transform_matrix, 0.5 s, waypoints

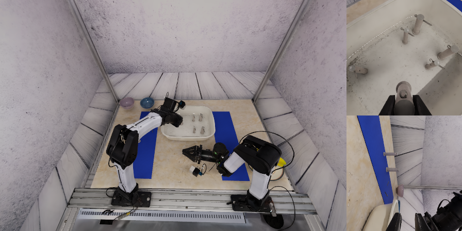R 213 29 128, 17 98 -4, 2 3 100, 14. L 426 61 143, 49 -43 -76, -63 -77 4, 19. Camera -157 50 862, 65 6 -76, 4 -100 -4
right matrix: -0.985 0.021 0.172 0.213 0.173 0.034 0.984 0.029 0.014 0.999 -0.037 0.128; gripper: 0.014
left matrix: 0.601 -0.631 0.490 0.426 -0.459 -0.775 -0.435 0.061 0.654 0.037 -0.756 0.143; gripper: 0.019

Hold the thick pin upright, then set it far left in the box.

right matrix: -0.985 0.016 0.170 0.213 0.170 0.030 0.985 0.028 0.011 0.999 -0.033 0.127
left matrix: 0.652 -0.442 0.617 0.507 -0.319 -0.897 -0.306 0.049 0.688 0.003 -0.725 0.133; gripper: 0.006
